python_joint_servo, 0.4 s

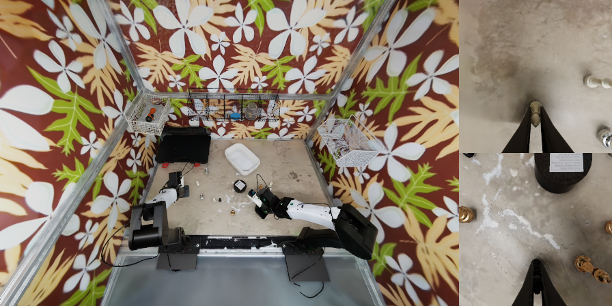R joints 47 76 29 -17 1 0, 186 -100 27, 30 32 -90, 73 -68 0, 12. L joints 8 80 31 -15 0 0, 282 342 21, 43 6 -90, 13 -99 0, 16. Camera -116 66 895, 63 -1 -78, 0 -100 1
right.servo_j([0.826, 1.319, 0.511, -0.297, 0.017, 0.004])
right.gripper.move(0.012)
left.servo_j([0.136, 1.390, 0.537, -0.264, -0.001, 0.000])
left.gripper.move(0.016)

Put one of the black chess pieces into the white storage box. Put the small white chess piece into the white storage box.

right.servo_j([0.824, 1.324, 0.522, -0.291, 0.017, 0.002])
right.gripper.move(0.000)
left.servo_j([0.141, 1.395, 0.543, -0.247, 0.007, 0.012])
left.gripper.move(0.000)
